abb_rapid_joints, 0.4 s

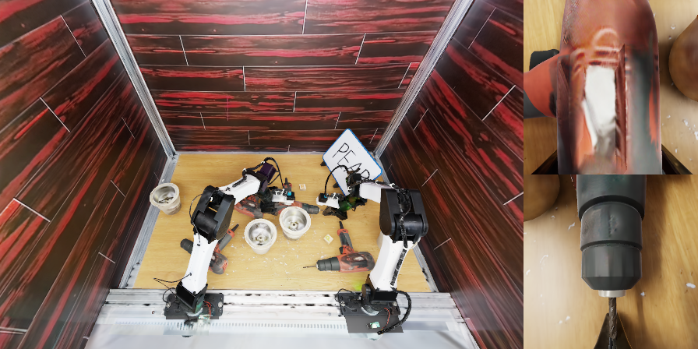R joints -3 115 69 -40 -36 -83, 357 -220 14, 6 58 -81, 99 -12 -2, 2. L joints -31 127 97 -43 22 65, 382 3 34, 2 -44 -90, -99 13 -9, 67. Camera -134 62 897, 63 0 -78, 0 -100 -1
T_ROB_R: MoveAbsJ [-3.0,114.8,68.7,-40.2,-35.9,-83.4], vmax, fine, tool0;
T_ROB_R: g_MoveTo 2.0;
T_ROB_L: MoveAbsJ [-31.2,127.3,96.6,-42.9,22.3,64.5], vmax, fine, tool0;
T_ROB_L: g_MoveTo 67.4;

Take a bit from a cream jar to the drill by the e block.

T_ROB_R: MoveAbsJ [-3.1,114.9,68.8,-40.3,-35.9,-83.4], vmax, fine, tool0;
T_ROB_R: g_MoveTo 0.0;
T_ROB_L: MoveAbsJ [-30.9,127.8,97.8,-43.8,22.4,64.9], vmax, fine, tool0;
T_ROB_L: g_MoveTo 26.8;
